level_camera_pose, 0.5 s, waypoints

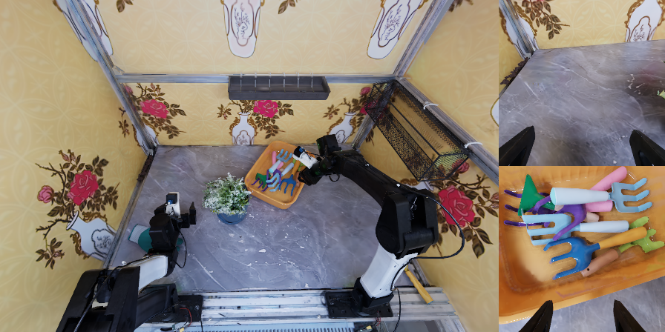R 237 665 508, -29 87 40, 70 -10 71, 56. L -269 695 381, -6 31 95, 100 7 4, 88. Camera 796, 0 77 64, 100 0 0
R559666377471587540570490571056 L433674345494531595600507504088

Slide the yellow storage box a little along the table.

R553667375476595519555497583056
